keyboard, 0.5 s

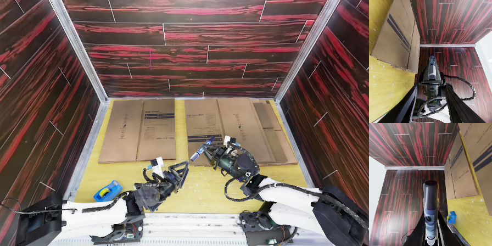R 78 662 380, -75 2 66, 1 100 -1, 18. L 1 663 291, 68 3 73, 2 -100 2, 54. Camera 874, 0 79 61, 100 1 0

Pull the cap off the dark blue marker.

R> r1 w1 x18
